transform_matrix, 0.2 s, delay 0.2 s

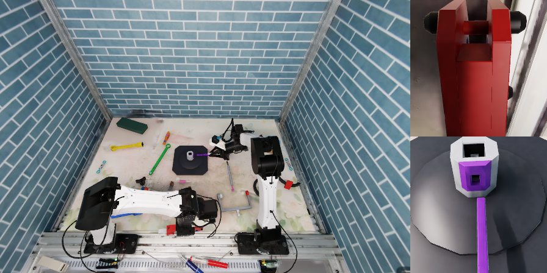R 419 -104 53, -1 87 -50, 100 1 -1, 12. L 54 15 62, 0 14 -99, -99 -13 -1, 22. Camera -151 -63 861, 65 -1 -76, 0 -100 1
right matrix: 0.001 1.000 -0.013 0.419 0.495 0.011 0.869 -0.104 0.869 -0.007 -0.495 0.053; gripper: 0.012
left matrix: 0.127 -0.992 -0.004 0.054 -0.982 -0.127 0.138 0.015 -0.137 -0.014 -0.990 0.062; gripper: 0.022

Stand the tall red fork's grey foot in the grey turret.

right matrix: 0.026 0.999 -0.029 0.412 0.500 0.012 0.866 -0.110 0.866 -0.037 -0.499 0.066; gripper: 0.000
left matrix: 0.127 -0.992 -0.004 0.054 -0.982 -0.127 0.139 0.016 -0.138 -0.014 -0.990 0.096; gripper: 0.010
